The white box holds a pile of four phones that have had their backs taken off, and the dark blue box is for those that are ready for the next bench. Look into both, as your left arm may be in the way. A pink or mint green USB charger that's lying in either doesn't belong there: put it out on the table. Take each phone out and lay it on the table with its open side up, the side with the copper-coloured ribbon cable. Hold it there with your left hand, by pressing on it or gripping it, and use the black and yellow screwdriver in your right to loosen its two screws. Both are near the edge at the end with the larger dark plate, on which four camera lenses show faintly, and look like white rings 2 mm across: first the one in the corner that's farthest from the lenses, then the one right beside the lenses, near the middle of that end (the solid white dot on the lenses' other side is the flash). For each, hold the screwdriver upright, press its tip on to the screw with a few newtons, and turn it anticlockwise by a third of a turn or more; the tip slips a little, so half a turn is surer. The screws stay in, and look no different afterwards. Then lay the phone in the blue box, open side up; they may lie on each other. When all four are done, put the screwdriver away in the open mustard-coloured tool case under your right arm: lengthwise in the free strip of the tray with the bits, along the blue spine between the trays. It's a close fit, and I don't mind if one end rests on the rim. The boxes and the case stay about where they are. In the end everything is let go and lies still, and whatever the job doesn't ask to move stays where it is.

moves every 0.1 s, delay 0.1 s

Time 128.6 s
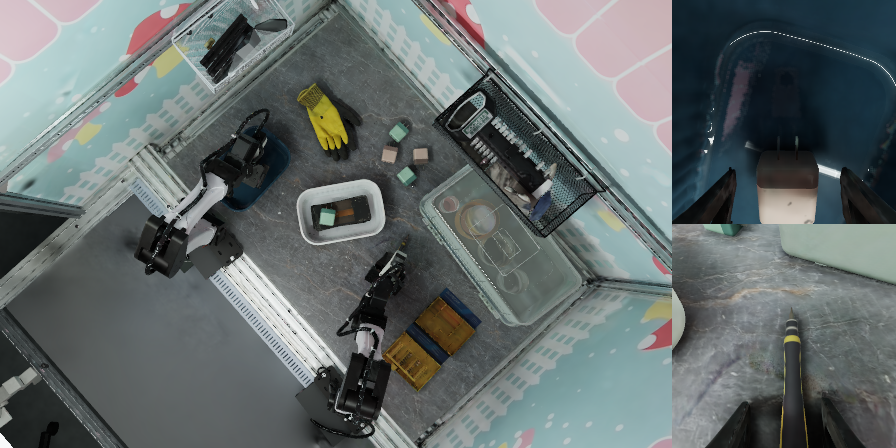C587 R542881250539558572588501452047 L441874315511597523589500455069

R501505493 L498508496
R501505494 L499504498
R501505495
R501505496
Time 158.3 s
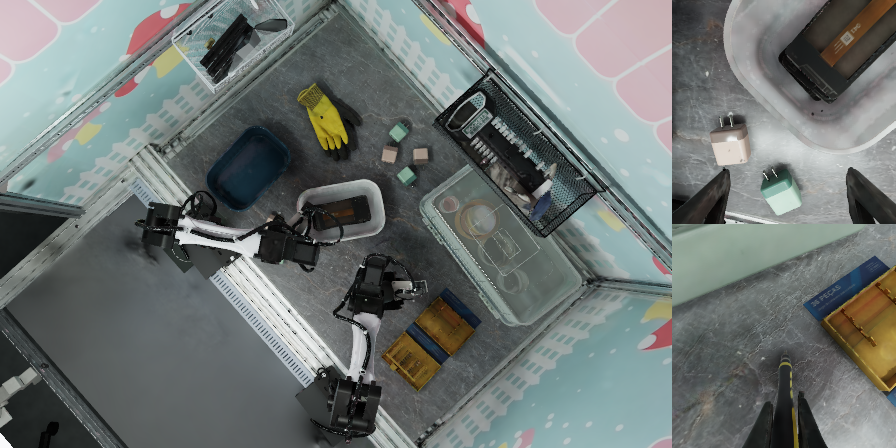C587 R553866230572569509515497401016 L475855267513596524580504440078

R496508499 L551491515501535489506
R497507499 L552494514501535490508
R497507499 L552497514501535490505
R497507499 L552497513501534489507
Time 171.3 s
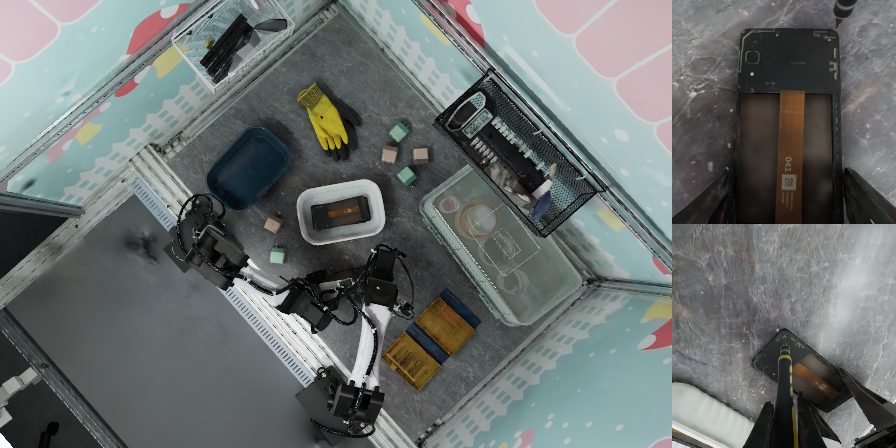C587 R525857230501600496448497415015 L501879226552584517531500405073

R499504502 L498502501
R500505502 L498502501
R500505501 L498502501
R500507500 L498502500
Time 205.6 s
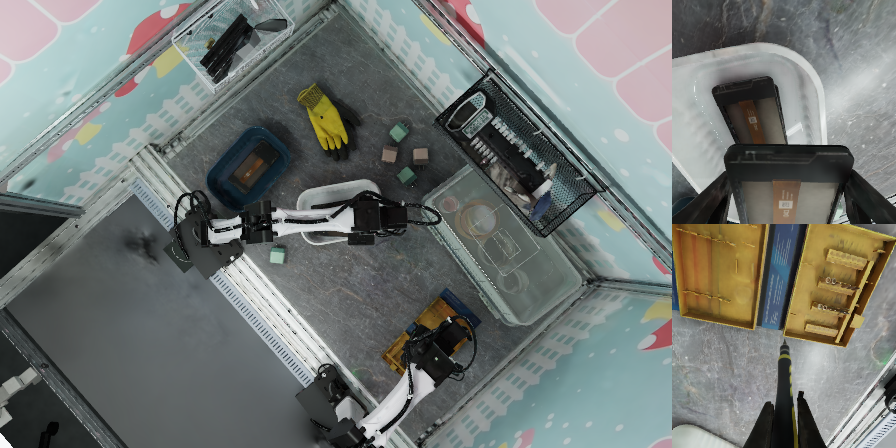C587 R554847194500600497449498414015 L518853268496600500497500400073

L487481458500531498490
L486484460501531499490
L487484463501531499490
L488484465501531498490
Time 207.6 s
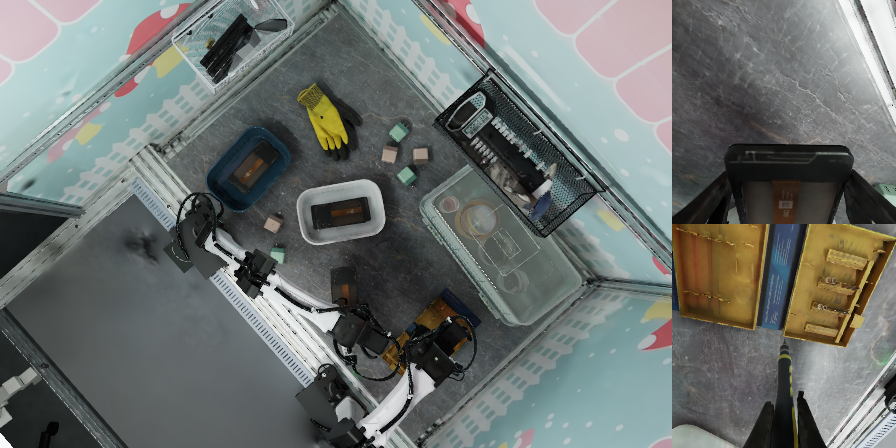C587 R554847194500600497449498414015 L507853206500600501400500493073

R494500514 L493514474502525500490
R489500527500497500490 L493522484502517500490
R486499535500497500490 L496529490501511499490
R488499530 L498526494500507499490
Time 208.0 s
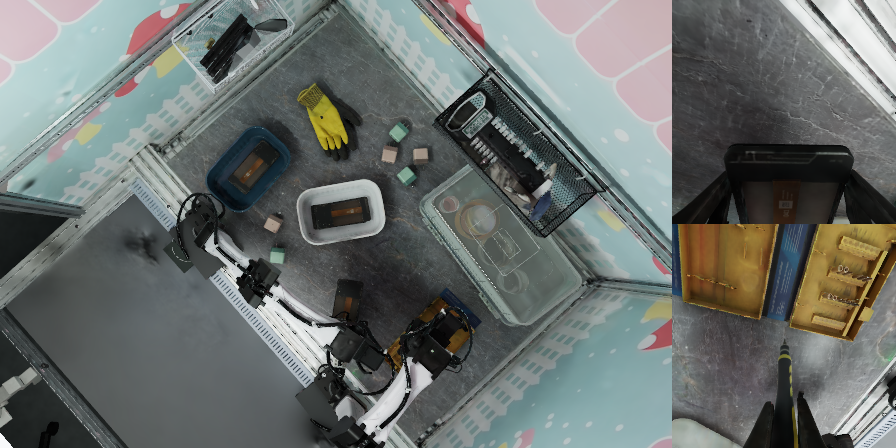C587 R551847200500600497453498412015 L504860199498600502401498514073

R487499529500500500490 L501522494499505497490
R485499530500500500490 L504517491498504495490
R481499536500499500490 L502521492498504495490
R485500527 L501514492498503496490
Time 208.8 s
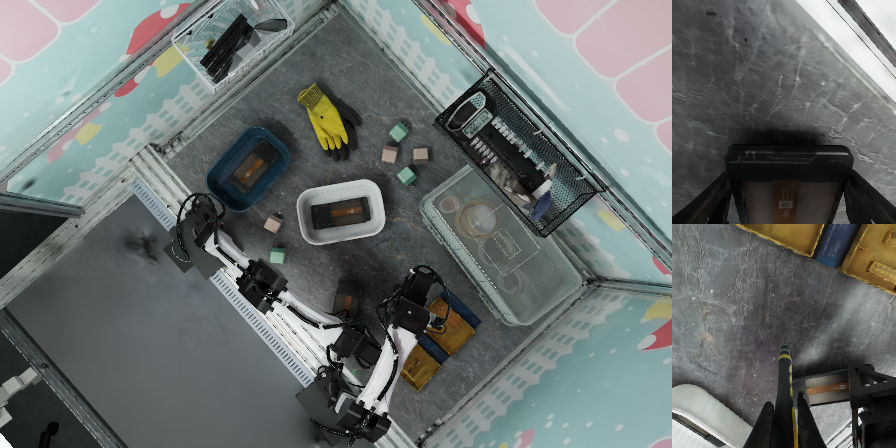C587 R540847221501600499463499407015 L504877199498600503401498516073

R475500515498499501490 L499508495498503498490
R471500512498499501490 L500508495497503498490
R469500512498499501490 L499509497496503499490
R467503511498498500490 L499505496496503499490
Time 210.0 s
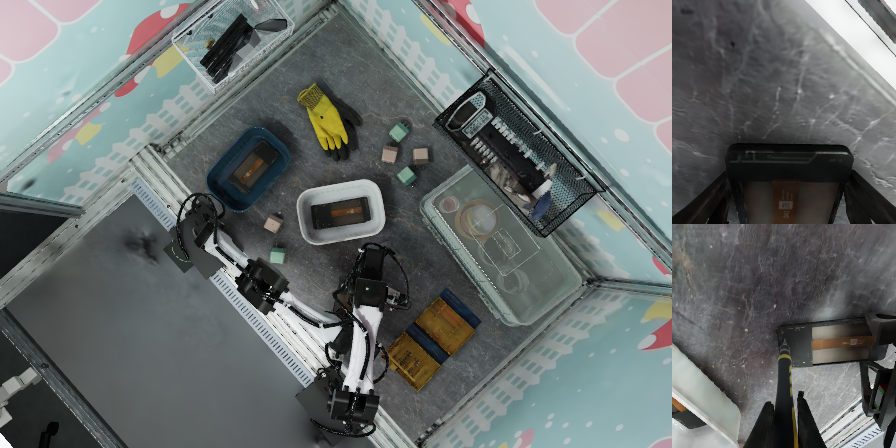C587 R519852231501600497472497404015 L504881199500600501402500518073

R497511497 L497502498
R497510496 L498502498
R497509496 L498502499
R498507497 L498502499
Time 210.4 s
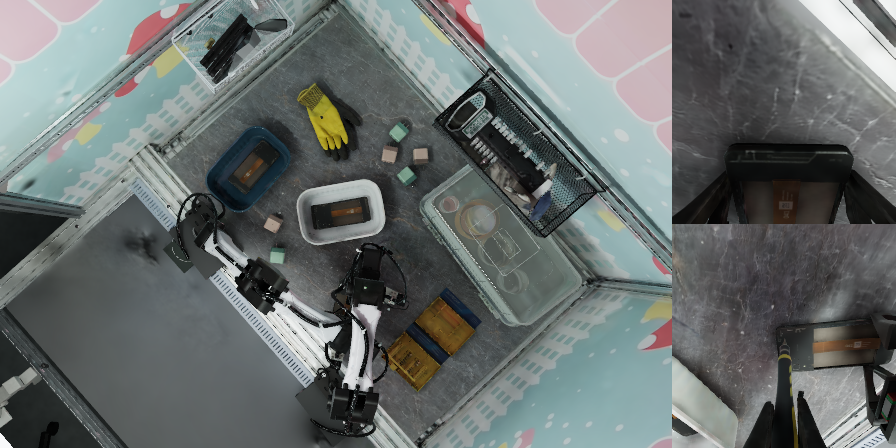C587 R518856230501600496471497404015 L504881199500600500402500519073

R499504498 L498502499
R499501498 L498502499
R499500497 L498502499
R499499496 L498502499
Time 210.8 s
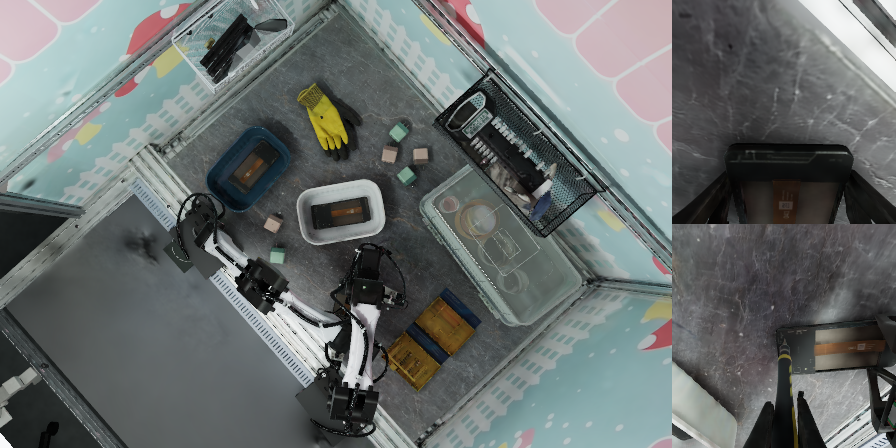C587 R518857230501600497471497404015 L504881199500600500402500519073

R499499496 L498502499
R499499496 L498502499
R499499496 L498502499
R500497498 L498502499
R500497499 L498502499
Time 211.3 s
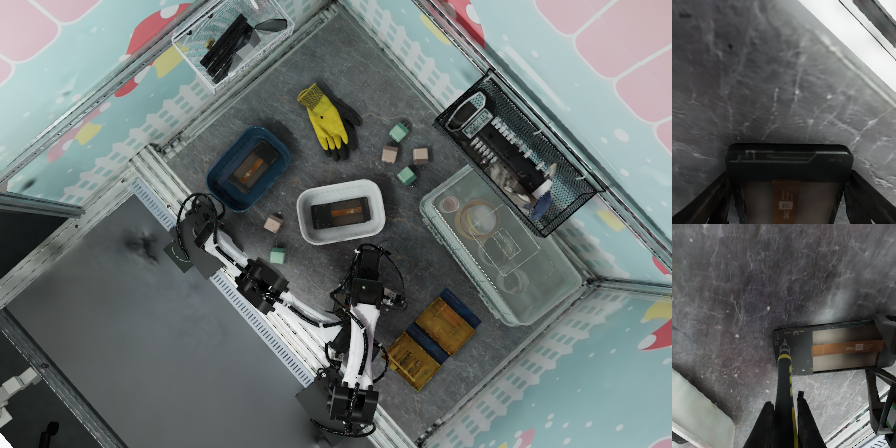C587 R517858230501600496470496405015 L504881199500600500402500519073

R501497500 L498502499
L498502499
L498502499
L498502499
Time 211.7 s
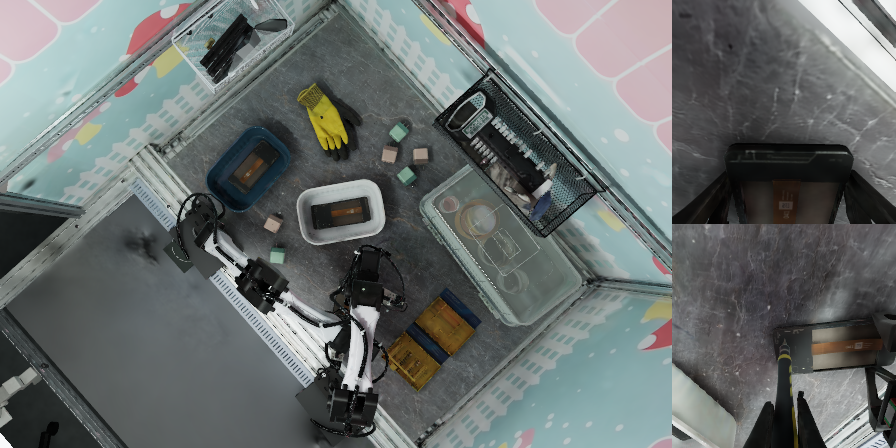C587 R517857230501600497470497405015 L504881199500600500402500519073

R501502503 L498502499
R501503505 L498502499
R502504507 L498502499
R502505507 L498502499
R502506507 L498502499
R502508506 L498502499
R502509506 L498502499
R501510505 L498502499
R501512504 L498502499
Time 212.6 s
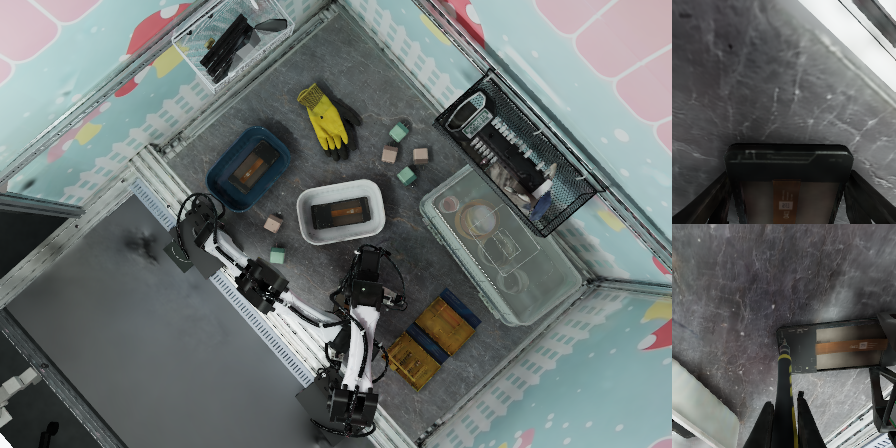C587 R518857231501600499470499405015 L504881199500600500402500519073

R501512503 L498502499
R501512501 L498502499
R501512500 L498502499
R501512500497500500490 L498502499
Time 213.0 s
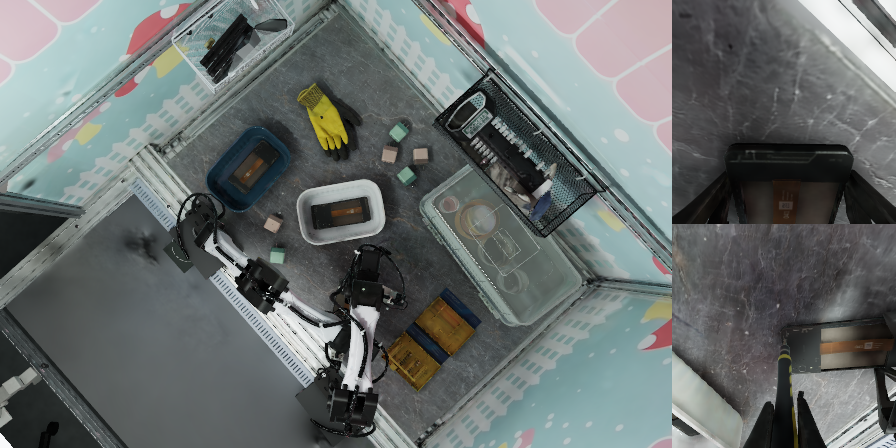C587 R518857231502600500470500405015 L504881199500600500402500519073

R501511500497500500490 L498502499
R501511500497500500490 L498502499
R501509500 L498502499
R501506499 L498502499
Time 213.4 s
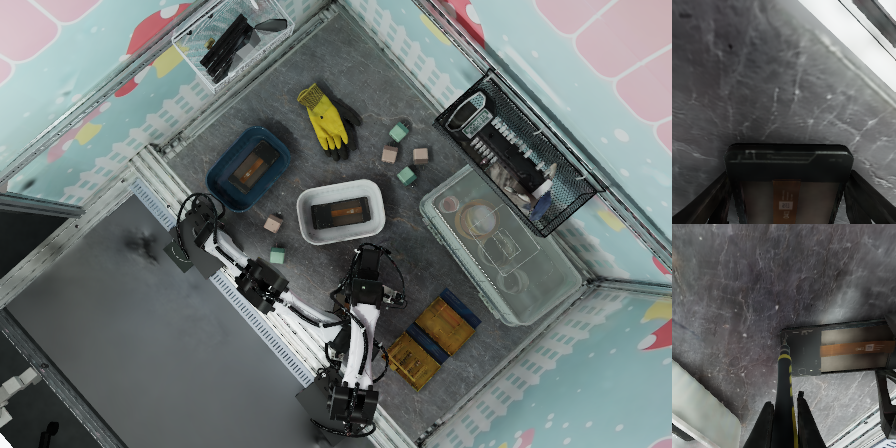C587 R518859231501600498470499405015 L504881199500600500402500519073

R501502500 L498502499
L498502499
L498502499
L498502499
L498502499
L498502499
L498502499
R500503499 L498502499
R500505499 L498502499
R500506499 L498502499
R500506499 L498502499
R500506497499476500490 L498502499
R500506496499452500490 L498502499
R501506494500433500490 L498502499
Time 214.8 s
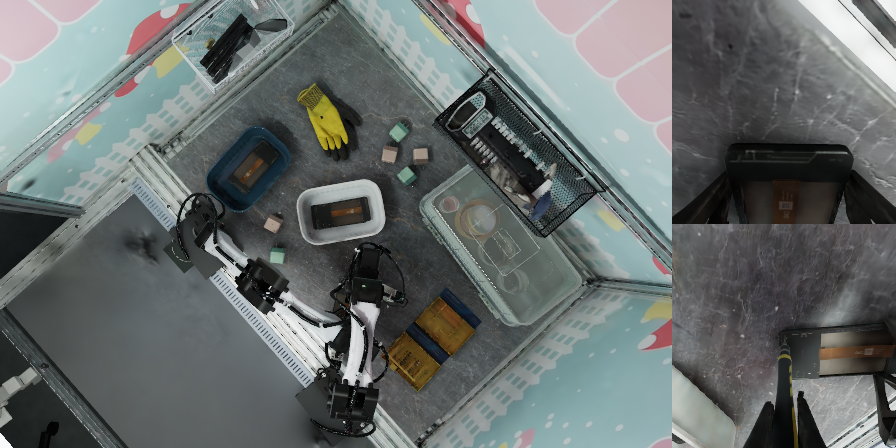C587 R518860231501600498479498402015 L504881199500600500402500519073

R501506494500422500490 L498502499
R502506494500417500490 L498502499
R503506495499415500490 L498502499
R504506496499414500490 L498502499
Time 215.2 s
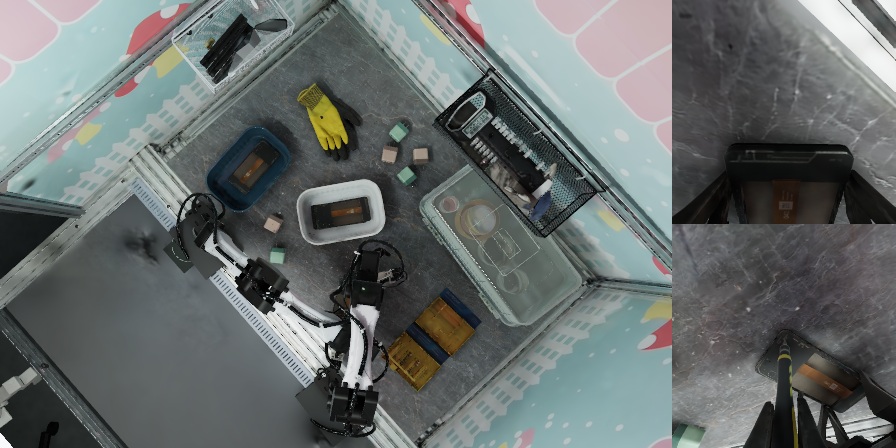C587 R516860230502600499548499412015 L504881199500600500402500519073

R505506496500413500490 L498502499
R506506497500413500490 L498502499
R506506498500413500490 L498502499
R506506500500413500490 L498502499
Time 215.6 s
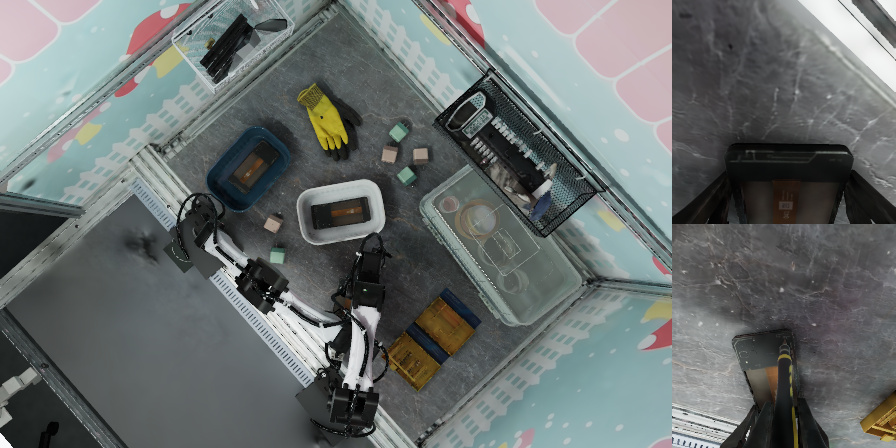C587 R516860227501600500597499475015 L504881199500600500402500519073

R506506501500413501490 L498502499
R506506503500413501490 L498502499
R505506505500413501490 L498502499
R503506505500436501490 L498502499
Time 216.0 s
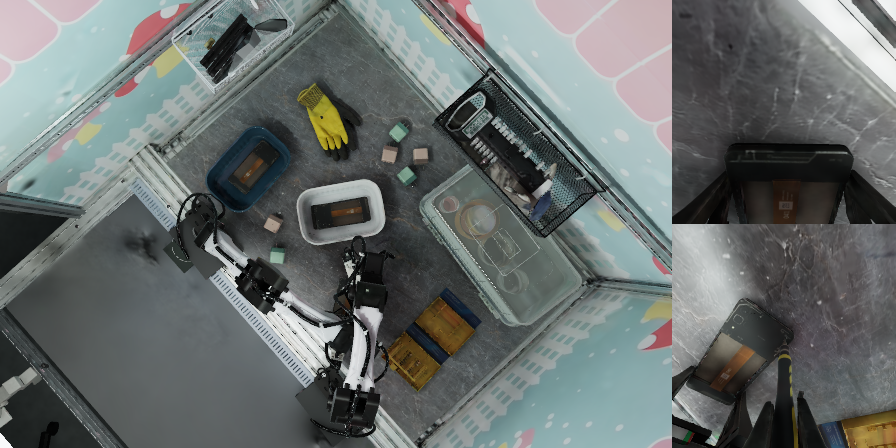C587 R518860226500600501584500554015 L504881199500600500402500519073

R502506504500460501490 L498502499
R501506504500479502490 L498502499
R500506504500490502490 L498502499
R500506504500495502490 L498502499
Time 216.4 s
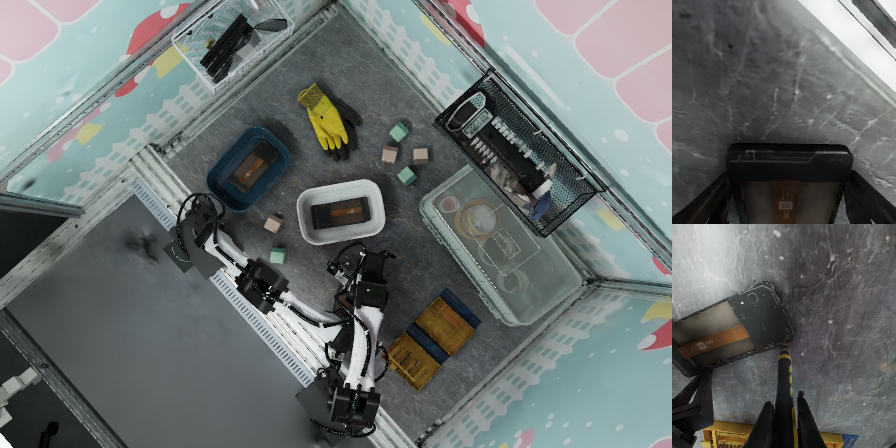C587 R520860225500600500555500584015 L504881199500600500402500519073

R500506504501497502490 L498502499
R500506504 L498502499
R500506504 L498502499
R500506503 L498502499
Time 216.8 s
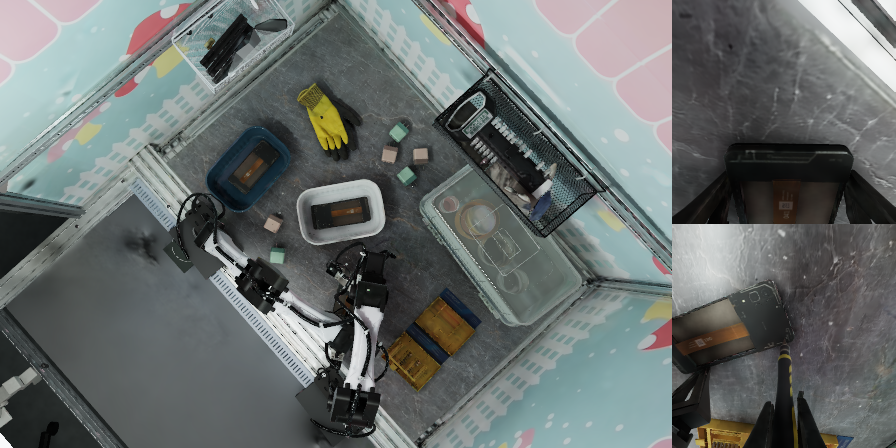C587 R520860225500600500552500585015 L504881199500600500402500519073

R499506503 L498502499
R499506503 L498502499
R499506503 L498502499
R499506503 L498502499
R500492503 L498502499
R500477503 L498502499
R498479504501521502490 L498502499
R496483503502543502490 L498502499
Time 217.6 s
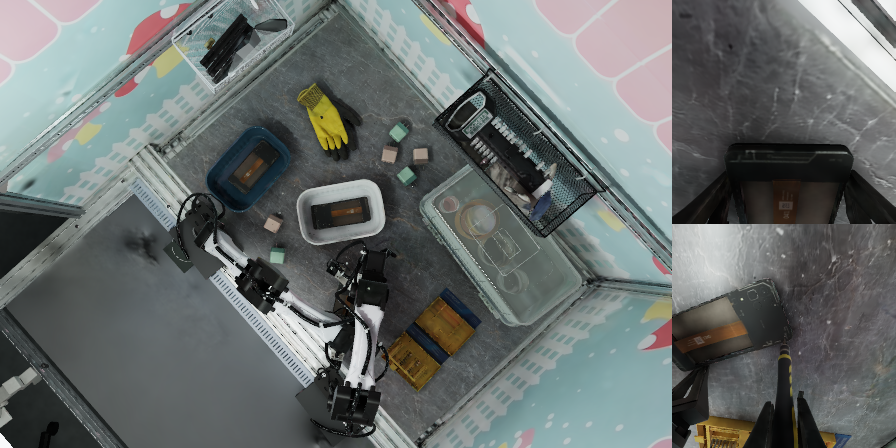C587 R520858226501600500553500585015 L504881199500600500402500519073

R487491500501561503490 L498502499
R479493502501570503490 L498502499
R471494505501574503490 L498502499
R465494508502576503490 L498502499
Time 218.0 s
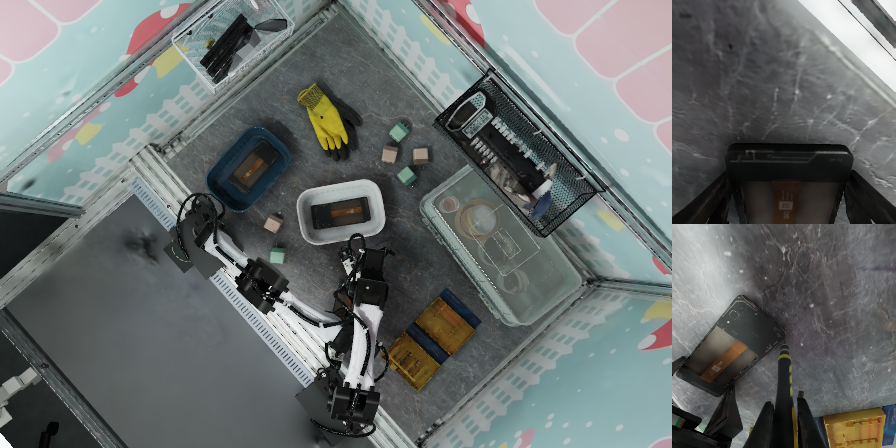C587 R518857228503600500588498547015 L504881199500600500402500519073

R467493509503578503490 L498502499
R471492510504580502490 L498502499
R480492508504580502490 L498502499
R486493507504580502490 L498502499
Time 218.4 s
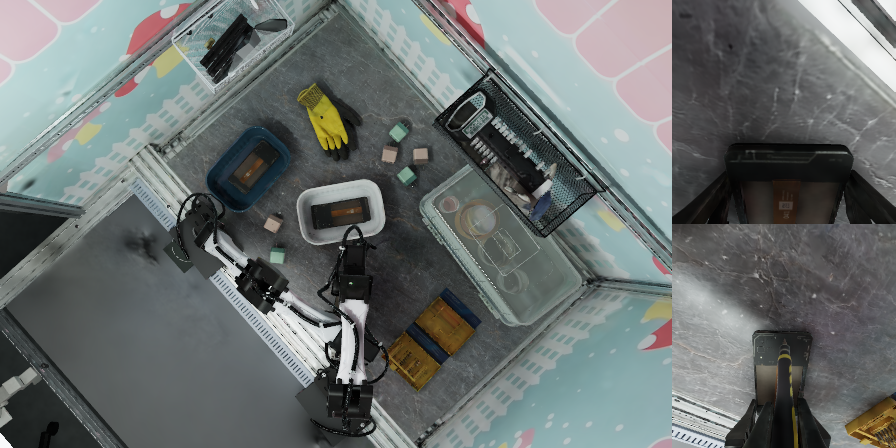C587 R509858230504600498597495477015 L504881199500600500402500519073

R491493505504580503490 L498502499
R492493505504579503490 L498502499
R492494505504579503490 L498502499
R492495505504579503490 L498502499
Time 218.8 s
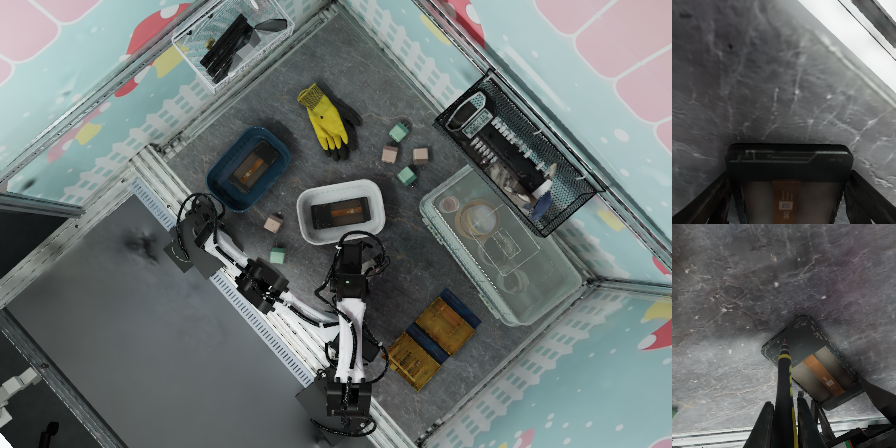C587 R509859232505600496555494416015 L504881199500600500402500519073

R493495505504557503490 L498502499
R493494504503536503490 L498502499
R493494503503518503490 L498502499
R493494503502509503490 L498502499
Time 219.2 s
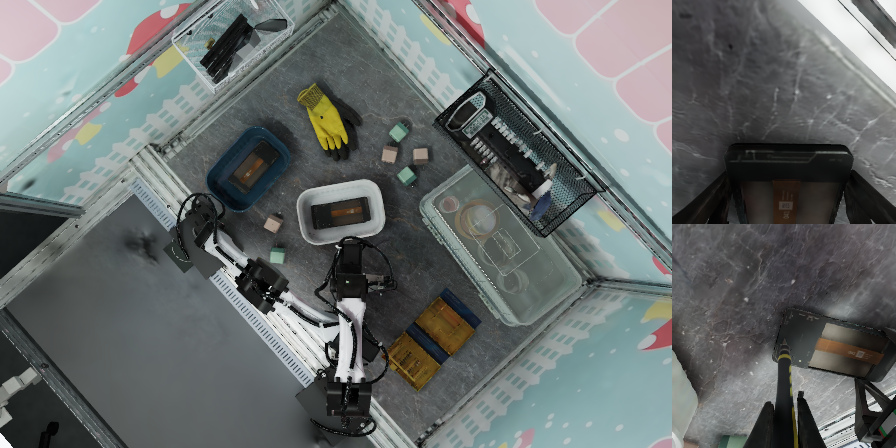C587 R510859232505600496505496400015 L504881199500600500402500519073

R493494503502505503490 L498502499
R493494502502503503490 L498502499
R494494502502501503490 L498502499
R495494502502500502490 L498502499
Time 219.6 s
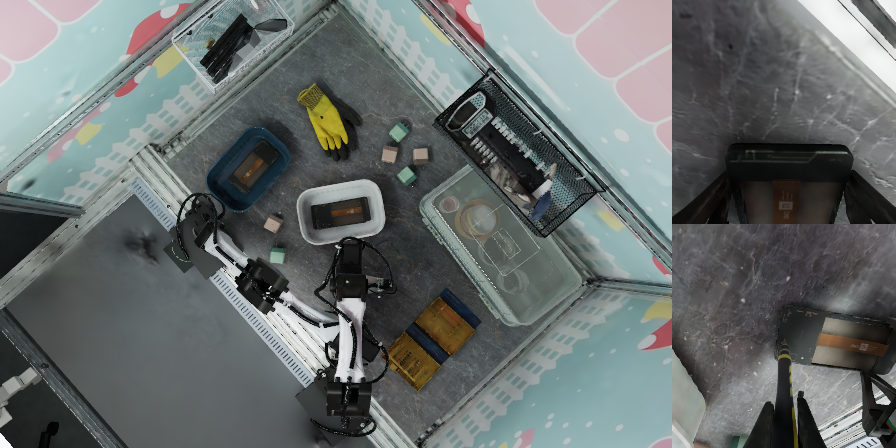C587 R509859233504600496498496400015 L504881199500600500402500519073

R497494502 L498502499
R499495502 L498502499
R500495501 L498502499
R501497500 L498502499
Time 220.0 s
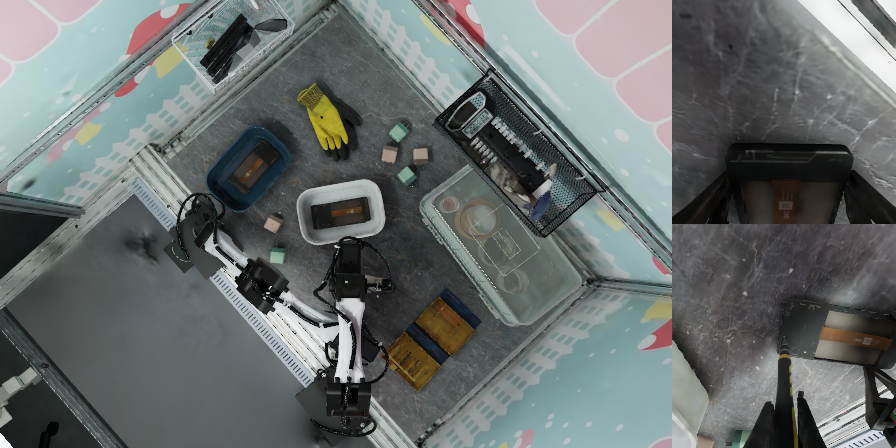C587 R508858233502600497498497400015 L504881199500600500402500519073

R501497499 L498502499
R501497499 L498502499
R501497499 L498502499
R501497499 L498502499
R500498499 L498502499
L498502499
L498502499
L498502499
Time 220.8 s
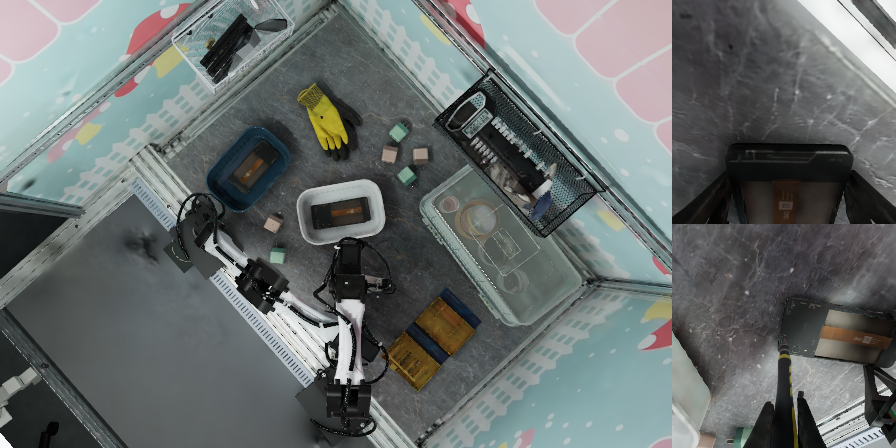C587 R508857233502600498498498400015 L504881199500600500402500519073

L498502499
L498502499
R500502499 L498502499
R500504499 L498502499
R500506499 L498502499
R500507499 L498502499
R500509500 L498502499
R500509501 L498502499
R500508501 L498502499
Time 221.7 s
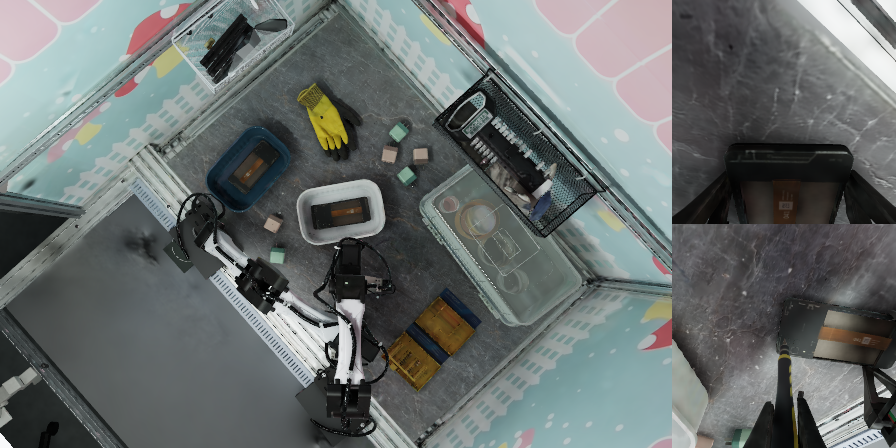C587 R508858233502600497498497400015 L504881199500600500402500519073

R500507501 L498502499
R500506501 L498502499
R500505501 L498502499
R500505500 L498502499
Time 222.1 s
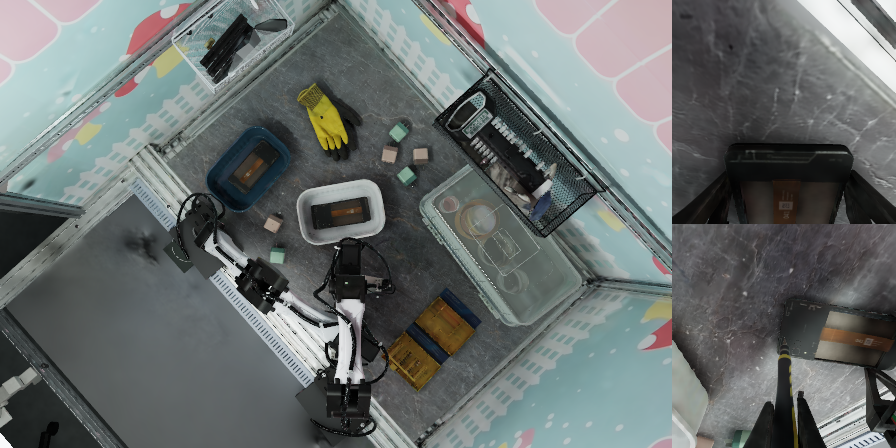C587 R508859233502600498498498400015 L504881199500600500402500519073

R500505500 L498502499
R500504500 L498502499
R500503500 L498502499
R500502501 L498502499
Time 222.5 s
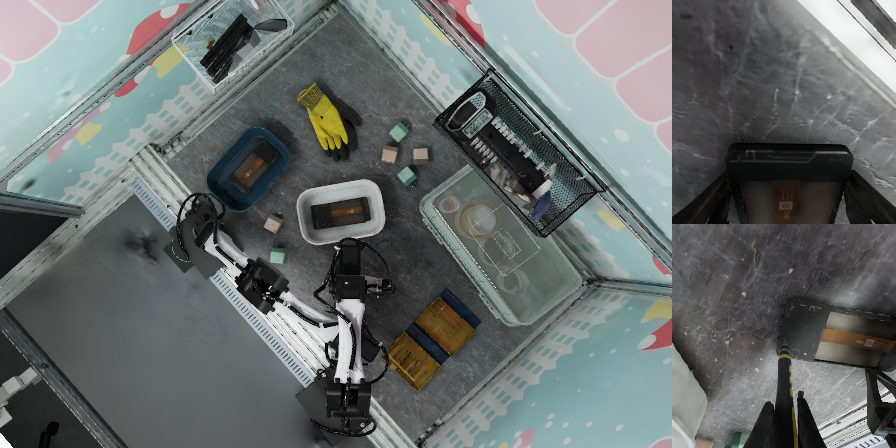C587 R508859233502600498498498400015 L504881199500600500402500519073

L498502499
L498502499
L498502499
L498502499
R501503500 L498502499
R501505500 L498502499
R501506500 L498502499
R501506500 L498502499
R501506498499476500490 L498502499
R501506496499452500490 L498502499
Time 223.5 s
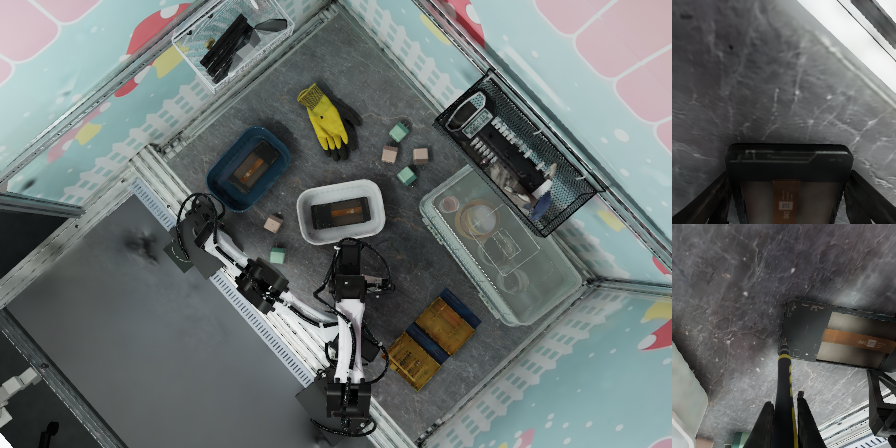C587 R508860233502600498500498400015 L504881199500600500402500519073

R502506495499433500490 L498502499
R503506495500424500490 L498502499
R505506496499419500490 L498502499
R506506496499417500490 L498502499
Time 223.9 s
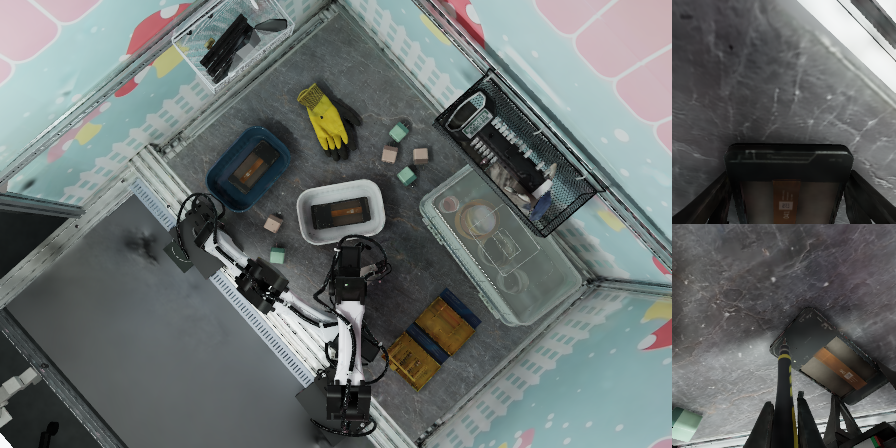C587 R507860232503600500556498417015 L504881199500600500402500519073

R506506498499415501490 L498502499
R506506499499415501490 L498502499
R507506500499414501490 L498502499
R507506501499414501490 L498502499
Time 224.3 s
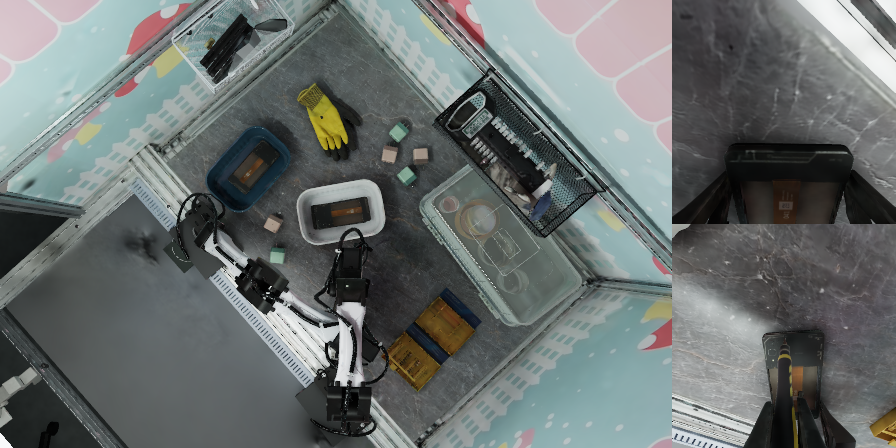C587 R507860230502600501599498484015 L504881199500600500402500519073

R507506502499414502490 L498502499
R506506504500415502490 L498502499
R505506506500415502490 L498502499
R505506507500415502490 L498502499
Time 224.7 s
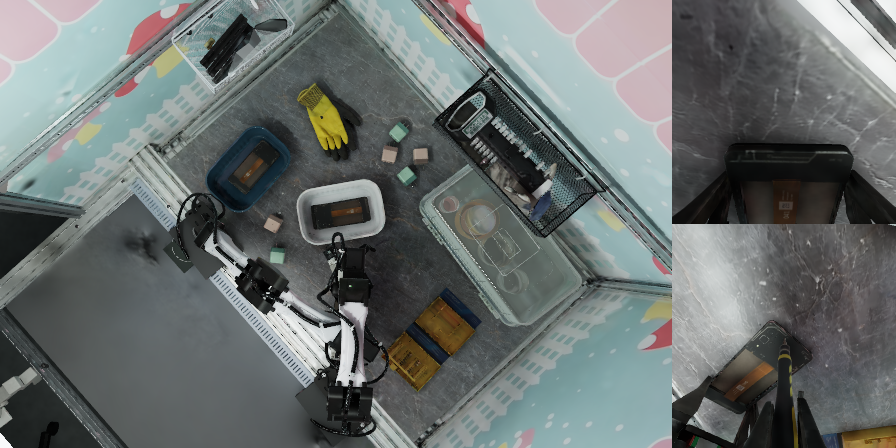C587 R510860228500600501578499562015 L504881199500600500402500519073

R504505506499438501490 L498502499
R503506505499462501490 L498502499
R502506504499481501490 L498502499
R502506504499491502490 L498502499
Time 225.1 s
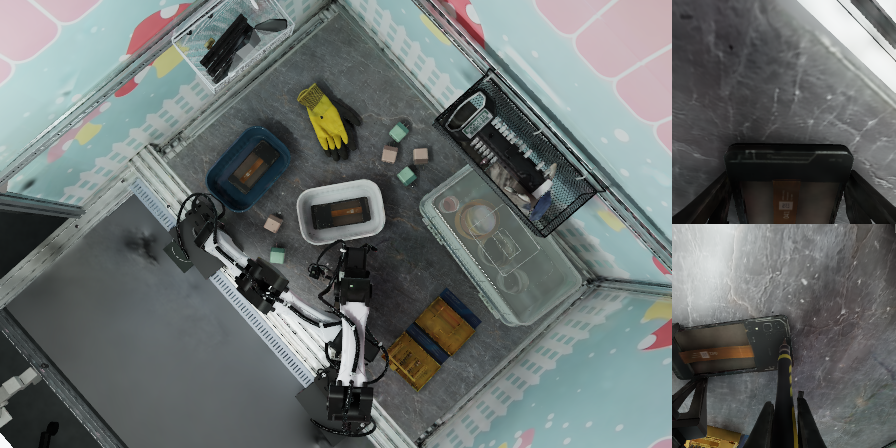C587 R511860229499600501531499595015 L504881199500600500402500519073

R501506503499496502490 L498502499
R501506503 L498502499
R501506503 L498502499
R501505503 L498502499
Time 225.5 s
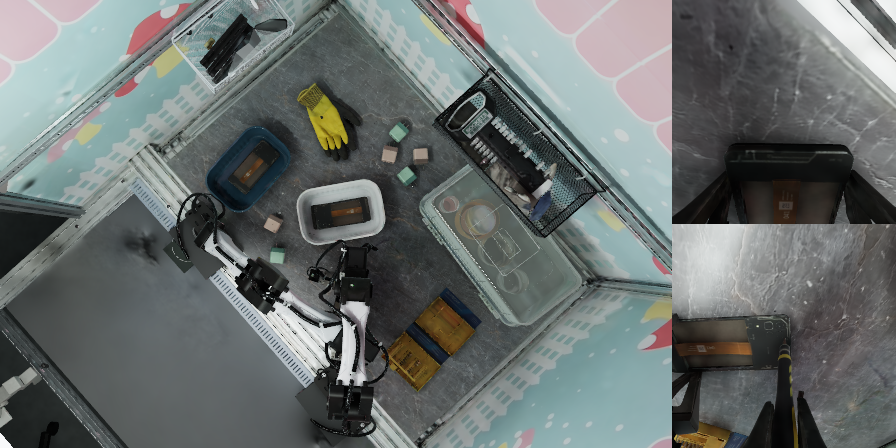C587 R511860229499600501524500597015 L504881199500600500402500519073

R501505502 L498502499
R500505501 L498502499
R500505501 L498502499
R500505501 L498502499
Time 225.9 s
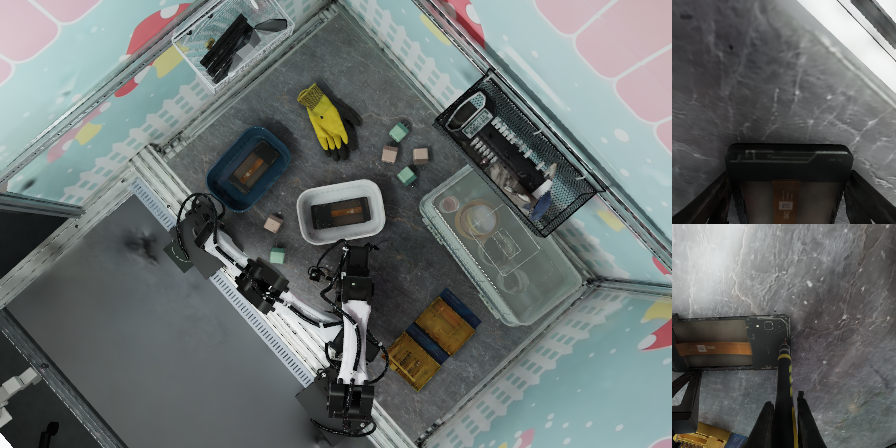C587 R512860229498600500525500597015 L504881199500600500402500519073

R500505501 L498502499
R500505501 L498502499
R500505501 L498502499
R500505501 L498502499
R500505501 L498502499
R500505501 L498502499
R500497501 L498502499
R499488501 L498502499
R500476501 L498502499
R500464501 L498502499
R505461497501503500490 L498502499
R510465488499504500490 L498502499
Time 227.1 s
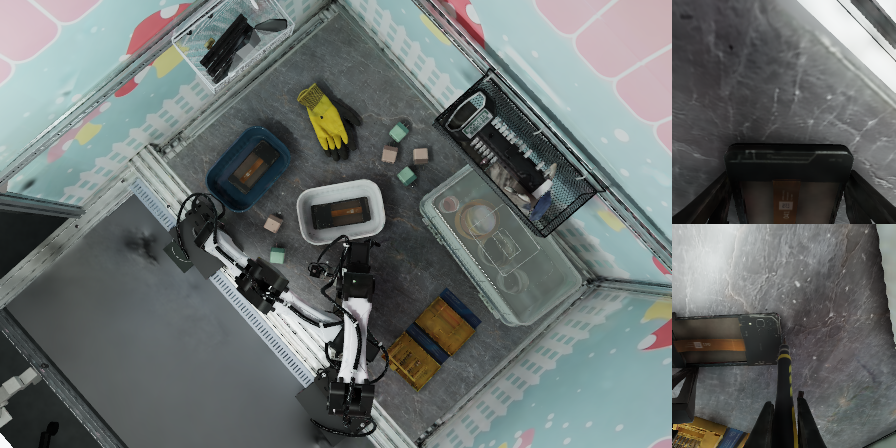C587 R512855232498600502525499597015 L504881199500600500402500519073

R521477479497509500490 L498502499
R529482475497512500490 L498502499
R535483475499515500490 L498502499
R537483475500516500490 L498502499
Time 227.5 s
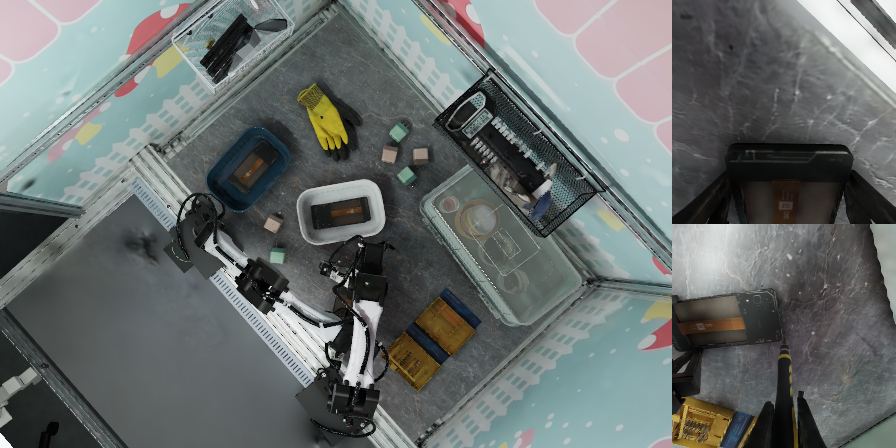C587 R520852230498600500534501594015 L504881199500600500402500519073

R535483475500515500490 L498502499
R534483475501515500490 L498495499
R534483475501515500490 L498489499
R534483475501516499490 L499483499
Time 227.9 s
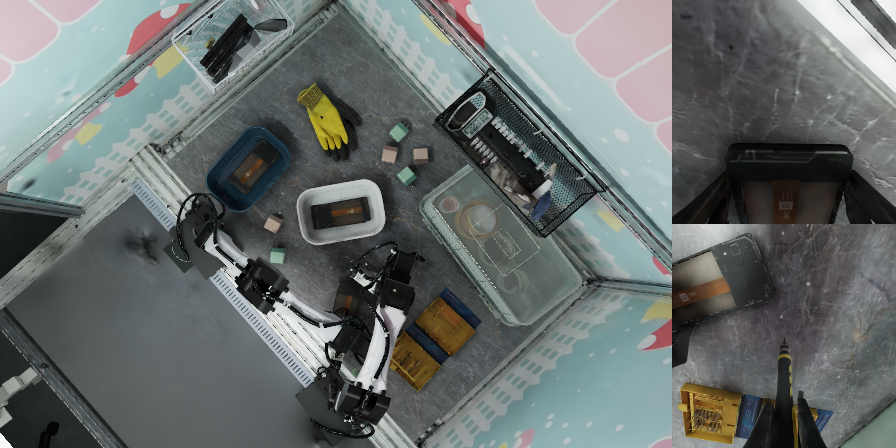C587 R534852225498600500550502587015 L504881199500600500402500519073

R533482476501515499490 L499469499
R532482477501515499490 L500455499
R521482483501511499490 L503456502502499498490
R515483487501509499490 L505450505503499496490
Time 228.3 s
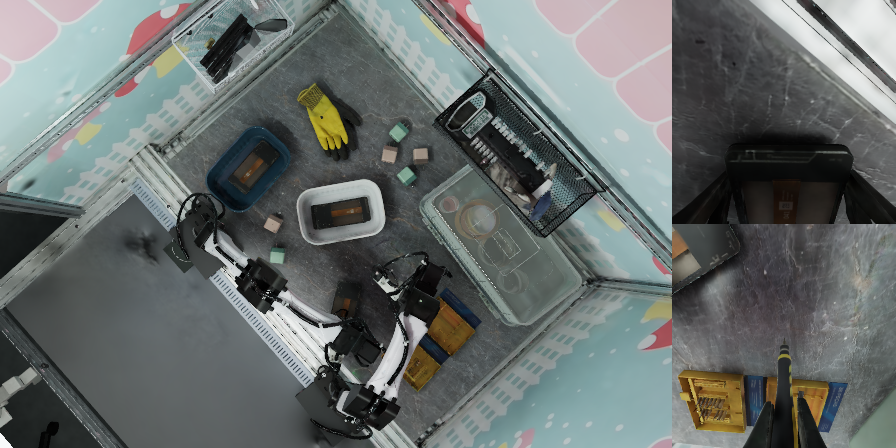C587 R547851220498600500564501577015 L503876196496600495402497519073

R511485489501507500490 L502447509505499497490
R506486491500505500490 L502452510506499496490
R502488492500523500490 L501452513506499496490
R497489494500541501490 L497456518507499497490
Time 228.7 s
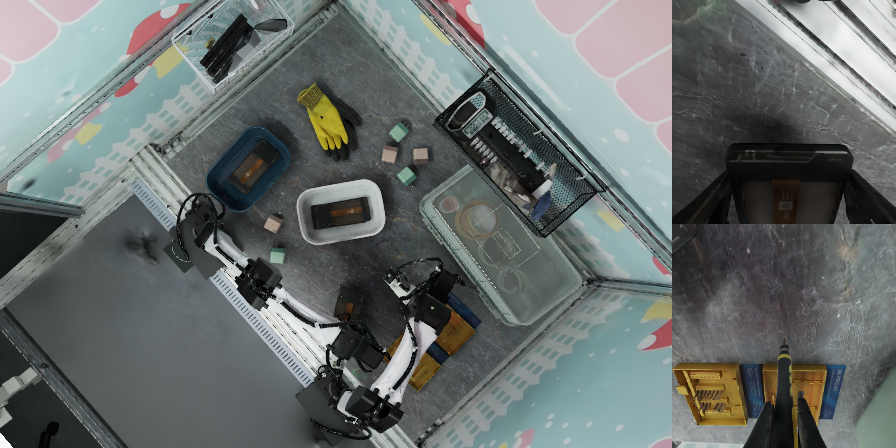C587 R552850218499600502569500572015 L504865195497600493402499520073

R495490494499556501490 L493458526507492498490
R495490495499564501490 L492460533506485497490
R495490495500567501490 L488463544506478496490
R495489496500568500490 L486457550505473494490
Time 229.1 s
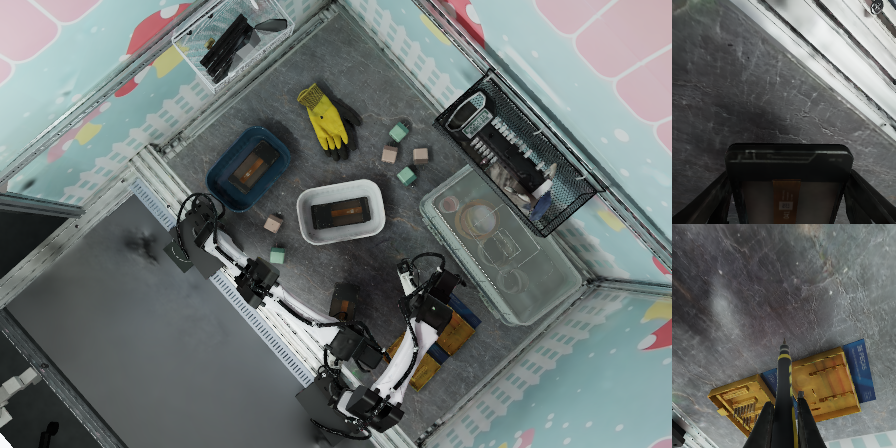C587 R552850218500600501595500532015 L500861198492600496401493515073

R495489496500552500490 L496455541503477491490
R495489496500552500490 L500457539503476489490
R495489496500555500490 L498463540503475489490
R496489496500545500490 L496469537504479491490
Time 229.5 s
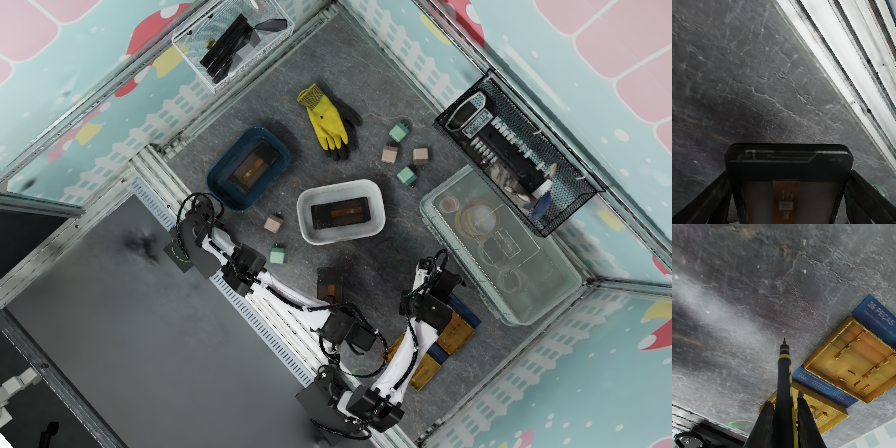C587 R552850219501600500598500479015 L495855209491600496401491494073

R496489497500547500490 L496466540504478491490
R496489497501551499490 L497465542504476490490
R496489497501545499490 L496469540505478491490
R496489497501547499490 L494469543505477491490
